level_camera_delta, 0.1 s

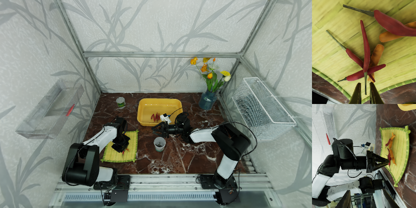R -8 703 379, -99 13 -1, 13 99 -2, 43. L -200 822 312, 9 99 -5, 53 0 85, 12. Camera 868, 0 76 64, 100 0 0

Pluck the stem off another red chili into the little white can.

R500500500500500500501 L500500500500500500491
